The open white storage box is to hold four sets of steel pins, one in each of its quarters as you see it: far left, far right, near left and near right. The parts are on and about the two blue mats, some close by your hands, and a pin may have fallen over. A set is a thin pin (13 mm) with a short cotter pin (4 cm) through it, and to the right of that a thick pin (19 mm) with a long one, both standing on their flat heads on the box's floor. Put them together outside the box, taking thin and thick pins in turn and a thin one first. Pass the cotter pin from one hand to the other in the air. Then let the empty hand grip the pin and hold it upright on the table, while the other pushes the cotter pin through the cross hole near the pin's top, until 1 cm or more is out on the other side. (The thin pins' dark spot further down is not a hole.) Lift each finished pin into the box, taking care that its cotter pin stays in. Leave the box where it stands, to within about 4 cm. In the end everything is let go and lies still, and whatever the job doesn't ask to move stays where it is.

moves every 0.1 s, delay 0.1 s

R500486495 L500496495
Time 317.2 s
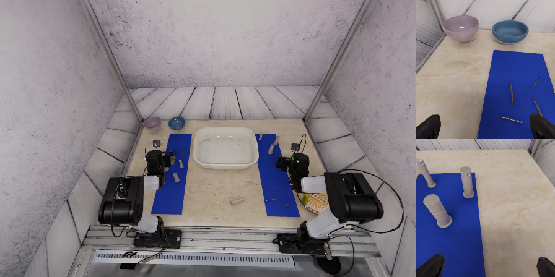C549 R604696387520548586598492482087 L433688391483541590599505516087

R500472490 L500491490
R499459486 L499487485
R493474482492497500483 L512486485504506504491
R486498479482494500483 L524492486505513508491
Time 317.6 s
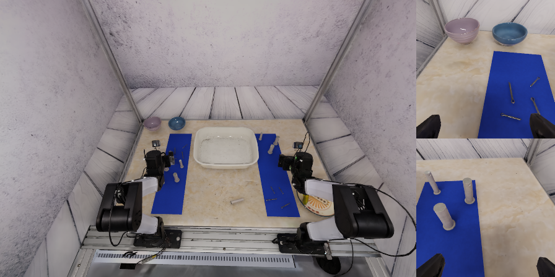C549 R604687384520545587598493481083 L433685389483540590599505516085

R482519475473492500475 L534497487507518512487
R477528471469490500483 L540491490510521514491
R476526469469489500475 L541481493514522514486
R476522468470489500483 L541475494517522514491
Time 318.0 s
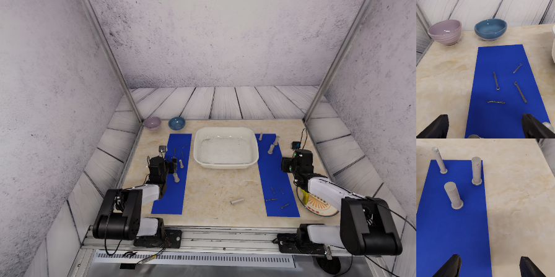C549 R600689378515563576599490489051 L442688384494538592599514501069

R477519468470489500474 L541473493518522514486
R477519467470489500483 L542474491518522515491
R477520466470489500491 L543474490519522515486
R477523464469489500500 L543473489519521514491
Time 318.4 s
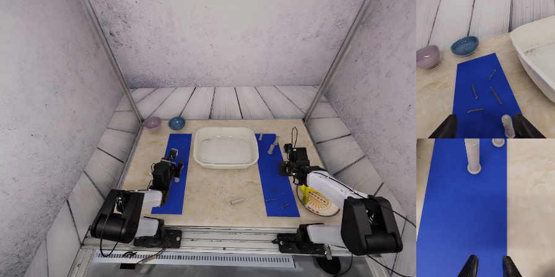C549 R593694371508581558599490501022 L454685380511527596594527482052

R478522463469489500500 L542474488519521514486
R478519464469489500500 L542477487518521514491
R478517464470489500500 L542480485518521514486
R478516463470489500500 L542482484518521514491
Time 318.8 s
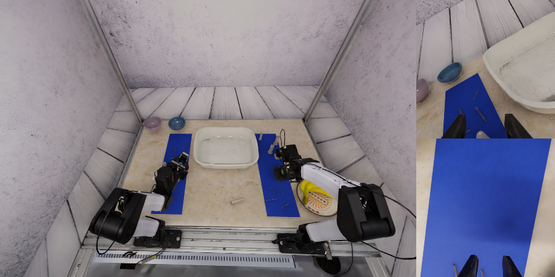C549 R586701362503594534599492514022 L467680377528516595584543468035

R479516462470489500500 L542482483518521514486
R479515462469489500500 L542482482519520514491
R486509471477492501500 L542482480519520513490
R492503478485495501500 L541484480519520513495
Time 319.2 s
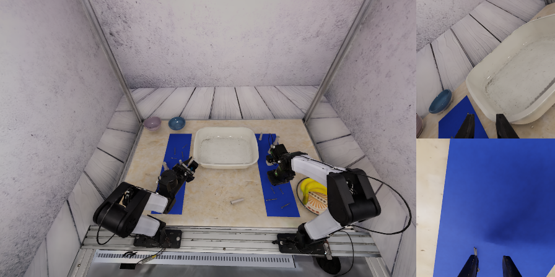C549 R579707355501600509597497525022 L480677372546509588569559458019

R498498485491497501500 L540485479519520513500
R498496490494498500500 L540486479519520512500
R498496492495498500500 L529488485515515509500
R499496493496498500500 L526488487515513507500
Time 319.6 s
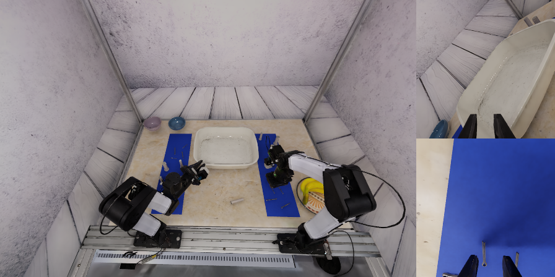C549 R579708352500600502596499527022 L491676366562504578552572455015

R499497494497498500500 L525487489515512506500
R499499495497499500500 L527487488515513506500
R499499497 L520486492512510504500
L517486493511509503500
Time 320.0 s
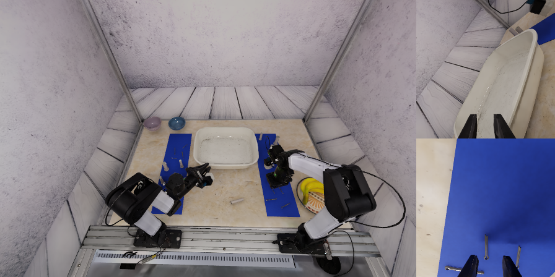C549 R578707350500600499596500528022 L498676363570503571541580457015

L516489494510508502500
L516491493509508502500
L515492494508507502500
L514490494508507501500
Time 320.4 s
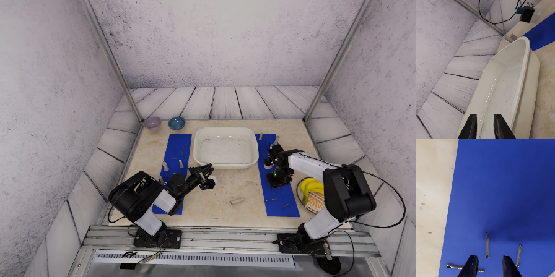C549 R578707350500600498596501528022 L501676361575501567535584459015

L514490495508507501500
L513492495508507501500
L512492495507506501500
L509492496506504500500
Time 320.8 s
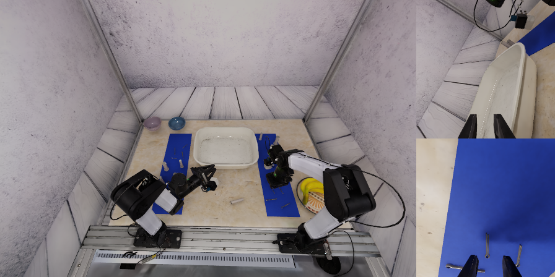C549 R578707350500600498596501528022 L504676360578501563531587461015

L507491497505503499500
L505491499504502499500
L504492499503502499500
L504493499503502499500
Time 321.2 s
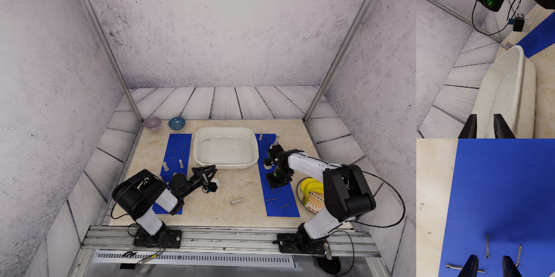C549 R578707350500600498596501528022 L505675359579500561530588462015

L504493500503502499500
L504493499502502499500
L503495499
L501497499
hold
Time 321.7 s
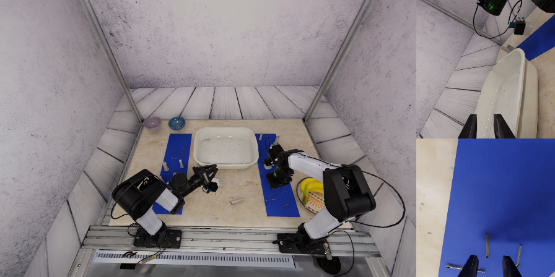C549 R578707350500600498596501528022 L506674359580498560529588463015

L500498500
L499498501
L499498501
hold
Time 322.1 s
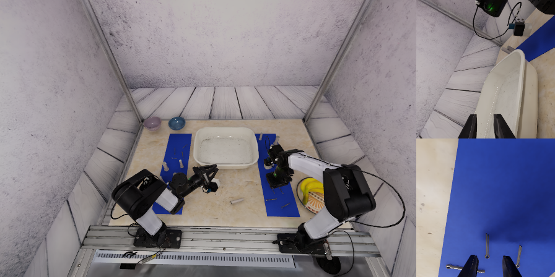C549 R578707350500600498596501528022 L506674359580498560529588463015

hold
hold
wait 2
R499506500
R497510500
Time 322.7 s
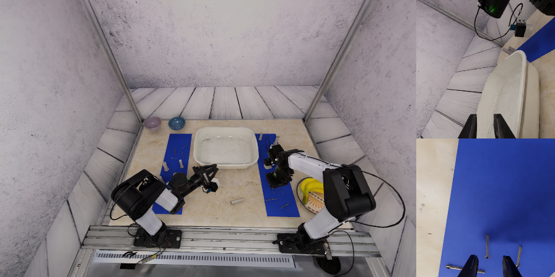C549 R578707350500600499596501528022 L506673359580497559530588464015

R497511500
R499512498
R500511497
R501509496
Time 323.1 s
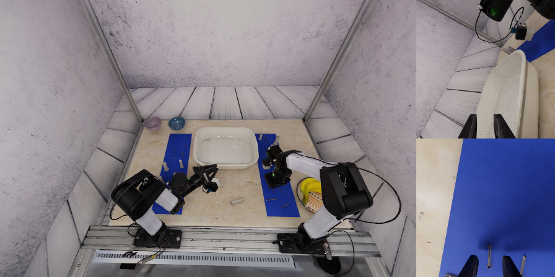C549 R577709351500600499596501529022 L506673359580498560529588463015

R501509496
R501509496
R501510496
R501510496
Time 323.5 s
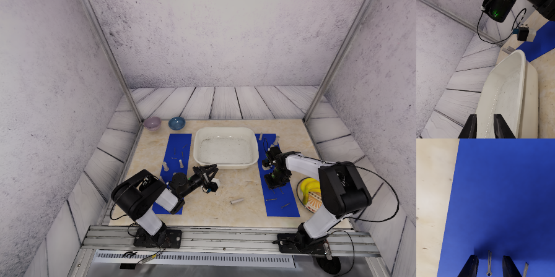C549 R577711351500600499596501529022 L506674359580498560529588463015

R501507496
R501505496
R501505496
R501505496
R501505496
R501505496
R501505496
R501505495
R501505495
R501505495
R501505495
R501505495
R501505495
R501505495499501499495
R501505495499501499495
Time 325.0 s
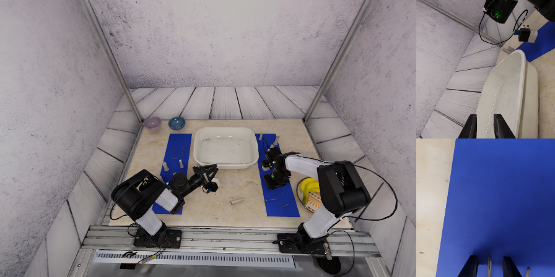C549 R577712351500600499596500529021 L506673359580498560529588463015

R501505495499500500495
R502505495498500500495
R502505495498500500495
R502505495498500499495
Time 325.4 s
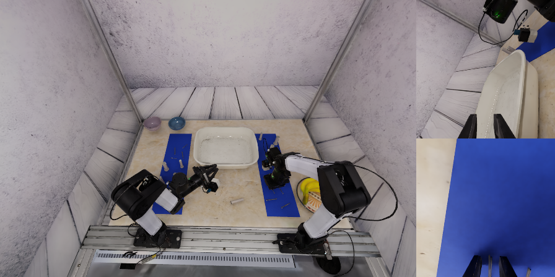C549 R577712351500600500596500528015 L506673359580498560529588463015

R502505495498500499495
R502505495498500500495
R502502495498500499495
R501502495498500499495
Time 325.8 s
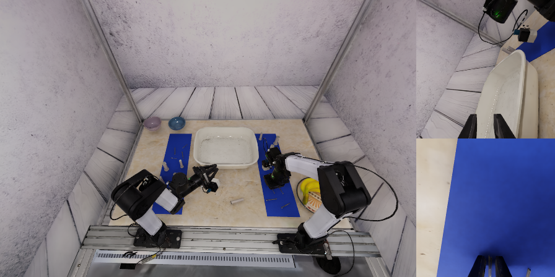C549 R577712351499600501596500528007 L506673359580498560529588463015

R502502495498500499495
R502500495
R502500495
R502500495
R502492495498500499508
R502485495
R502472495
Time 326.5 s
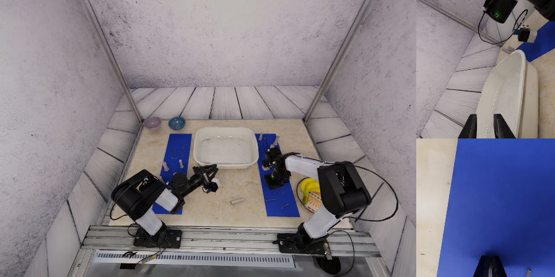C549 R577712351499600501596500528002 L506673359580498560529588463015

R502460496
R498458501501508500500
R495463503503517500500
R495472499501523500500
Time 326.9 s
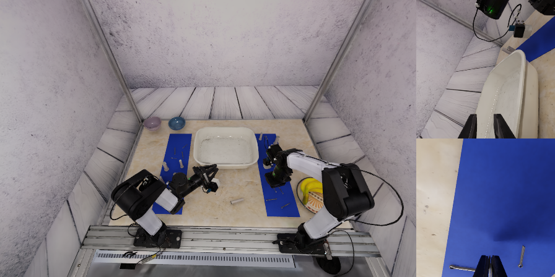C549 R577706350500600498597500525002 L506673359580498560529588463015

R494476498501527500500
R494474501502529500500
R493473503503530500500
R493472504504531500500
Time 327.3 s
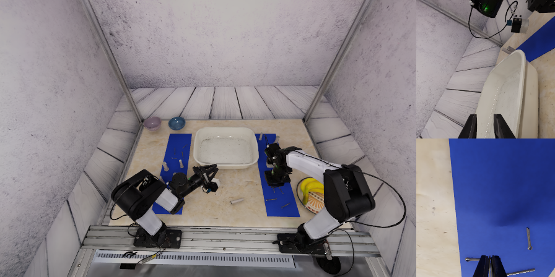C549 R575703349501600496600499502002 L506673359580498560529588463015

R493472503504531500500
R493472502504531500500
R493472503504531501500
R493472503503531501500
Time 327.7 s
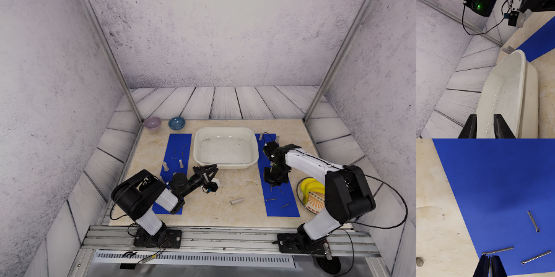C549 R573699349501600496597498474002 L506673359580498560529588463015

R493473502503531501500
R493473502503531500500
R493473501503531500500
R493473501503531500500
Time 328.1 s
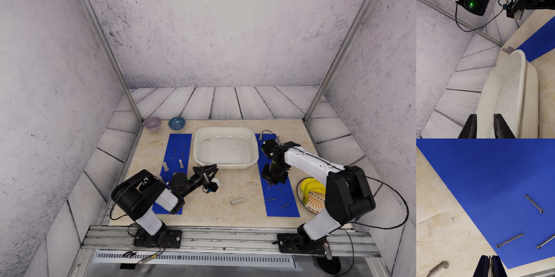C549 R571696349500600496585498448002 L506673359580498560529588463015

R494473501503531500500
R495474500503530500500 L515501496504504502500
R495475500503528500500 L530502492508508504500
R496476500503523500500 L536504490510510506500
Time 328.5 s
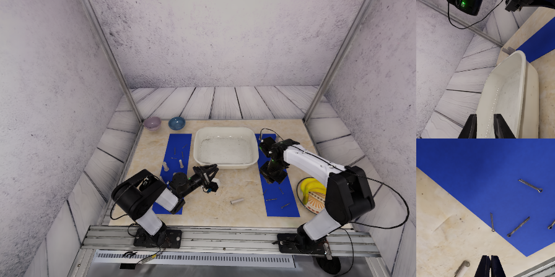C549 R569692349500600496567497426000 L508673359581498558528589464015

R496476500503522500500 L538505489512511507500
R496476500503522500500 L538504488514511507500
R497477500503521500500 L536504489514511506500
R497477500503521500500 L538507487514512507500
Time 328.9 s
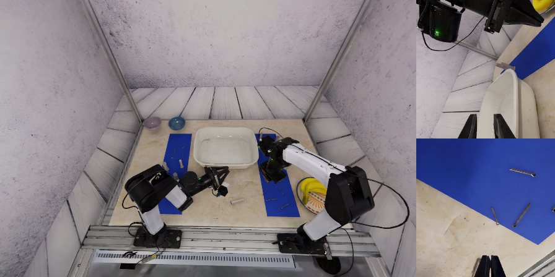C549 R567690348500600497550497414000 L521675356588497548519593469015

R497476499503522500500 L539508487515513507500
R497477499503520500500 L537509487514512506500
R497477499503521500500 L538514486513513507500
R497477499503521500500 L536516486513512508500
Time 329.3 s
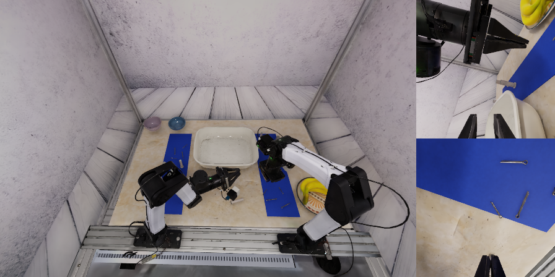C549 R566687348500600497533497406000 L533675353593496536512597480015

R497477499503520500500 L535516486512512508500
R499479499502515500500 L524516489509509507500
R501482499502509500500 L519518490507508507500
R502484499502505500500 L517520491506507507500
